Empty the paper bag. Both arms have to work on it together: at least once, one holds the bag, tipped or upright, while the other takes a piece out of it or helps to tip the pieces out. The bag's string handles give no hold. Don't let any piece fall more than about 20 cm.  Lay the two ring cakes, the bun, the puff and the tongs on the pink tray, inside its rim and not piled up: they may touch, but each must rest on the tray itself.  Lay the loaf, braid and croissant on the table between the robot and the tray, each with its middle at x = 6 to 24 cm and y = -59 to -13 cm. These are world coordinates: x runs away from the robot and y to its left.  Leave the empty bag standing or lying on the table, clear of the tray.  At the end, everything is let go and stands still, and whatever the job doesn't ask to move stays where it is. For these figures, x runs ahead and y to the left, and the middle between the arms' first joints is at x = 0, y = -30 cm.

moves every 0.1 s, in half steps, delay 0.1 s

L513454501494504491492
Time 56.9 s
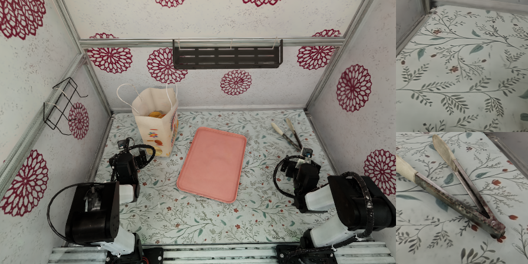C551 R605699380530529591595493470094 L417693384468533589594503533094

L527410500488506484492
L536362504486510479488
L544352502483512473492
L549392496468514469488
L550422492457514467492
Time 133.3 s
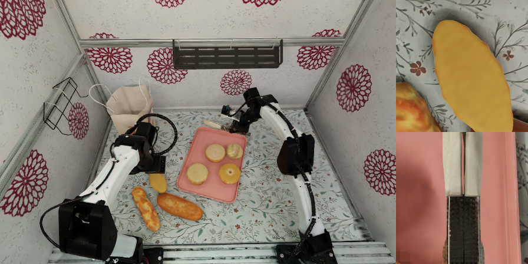C551 R533696418450585515529500596019 L447685357498597523600500505086

R486484501504494509500
R486486501504494509500
R488486501506494507500
R490486502505496505500
R495490503505498503500
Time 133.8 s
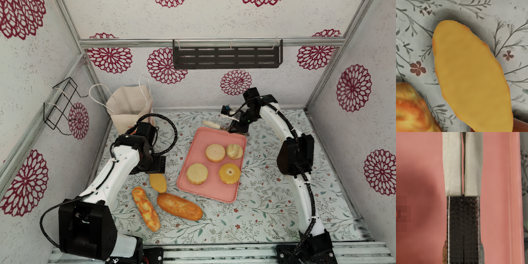C551 R532696418447584514527501596019 L447685357498597523600500505086

R496492501
R498492499
R500492498
R501490498
R502486500
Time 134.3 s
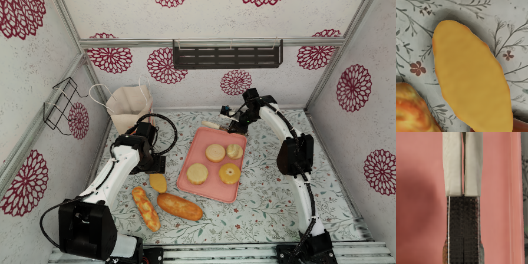C551 R531697418446583514526501596019 L447685357498597523600500505086

R502486500
R502484501
R502484501
R502490501
R502496501
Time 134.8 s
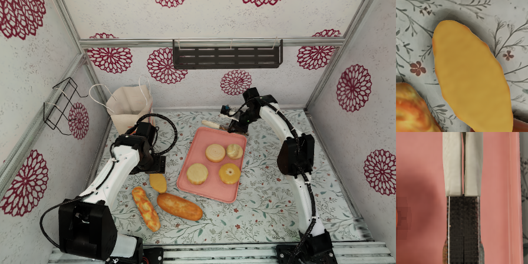C551 R531695418446583515526500597019 L447685357498597523600500505086

hold
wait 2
R501530504500496500500 L502516501500488500500
R499560506500492500500 L505532503500478500500
R498588509498488500500 L505548503500468500500
R498574509498490500500 L502548500498474500500
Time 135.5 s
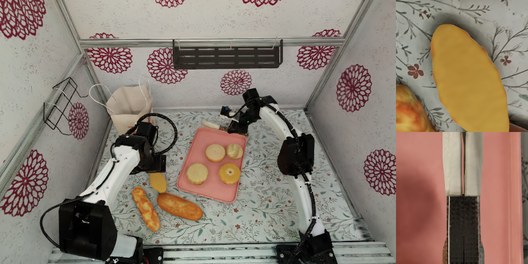C551 R531698418446583515525499597019 L448686357499597524600499509086

R495588512498486500500 L500560500497466503500
R494616510494484499500 L499572504497460503500
R496618507492486500500 L500570502495464503500
R496608507492488500500 L499580502495456503500
R496582507496490501500 L499584506499450504500
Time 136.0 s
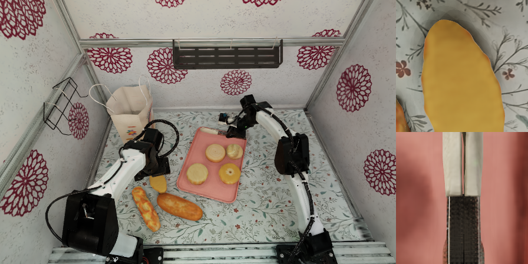C551 R530709419446583511517498599019 L449694358495597523596498527086

R496556509499494502500 L498602507499456504500
R498544507 L493610506497466505500
R499540502 L489594507499474504500
R498542500494498501540 L490578509501482504500
R500542498494498501540 L489568507503488503500
